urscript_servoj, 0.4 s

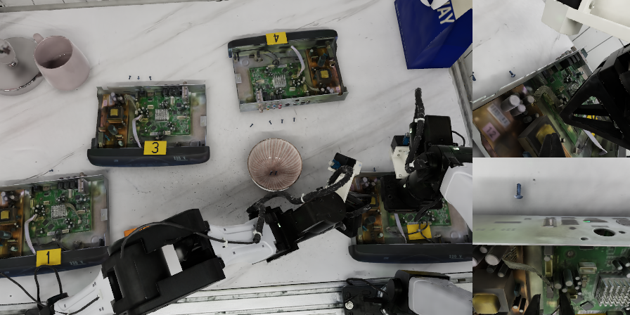R joints -8 77 39 -52 0 -5, 188 -332 37, -1 0 -100, -6 -100 1, 15. L joints -72 134 76 34 0 -44, 194 -269 48, 29 -87 -40, -58 -49 65, 0. Camera 39 -1 833, 32 -2 -95, -7 -100 0
servoj([-0.1351, 1.3511, 0.6793, -0.9067, -0.0003, -0.0803]) # right
rq_move(212) # right
servoj([-1.2495, 2.3342, 1.3200, 0.6014, -0.0030, -0.7728]) # left
rq_move(255) # left

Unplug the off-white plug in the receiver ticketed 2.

servoj([-0.1398, 1.3580, 0.6706, -0.8840, -0.0040, -0.0804]) # right
rq_move(210) # right
servoj([-1.2468, 2.3881, 1.3242, 0.6513, 0.0007, -0.7758]) # left
